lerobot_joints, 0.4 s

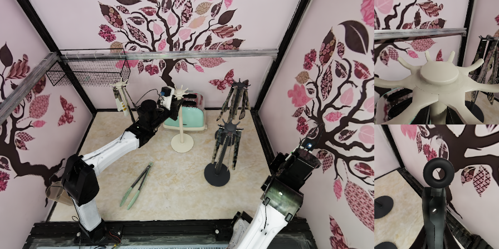R joints -43 43 66 -52 0 0, 174 -465 329, 64 -59 -48, -68 -74 0, 18. L joints -36 109 92 16 4 -1, 473 -61 354, 77 -64 -1, -64 -77 0, 19. Camera -108 -95 883, 64 0 -77, -2 -100 -2
{"right_j1.pos": -42.8, "right_j2.pos": 43.0, "right_j3.pos": 66.1, "right_j4.pos": -52.4, "right_j5.pos": 0.4, "right_j6.pos": -0.1, "right_grip.pos": 20, "left_j1.pos": -36.2, "left_j2.pos": 108.7, "left_j3.pos": 92.4, "left_j4.pos": 15.8, "left_j5.pos": 3.8, "left_j6.pos": -1.0, "left_grip.pos": 21}

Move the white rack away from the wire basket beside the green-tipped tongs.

{"right_j1.pos": -42.8, "right_j2.pos": 43.0, "right_j3.pos": 66.1, "right_j4.pos": -52.4, "right_j5.pos": 0.4, "right_j6.pos": -0.1, "right_grip.pos": 0, "left_j1.pos": -35.2, "left_j2.pos": 101.4, "left_j3.pos": 87.8, "left_j4.pos": 15.0, "left_j5.pos": 4.7, "left_j6.pos": -0.9, "left_grip.pos": 0}
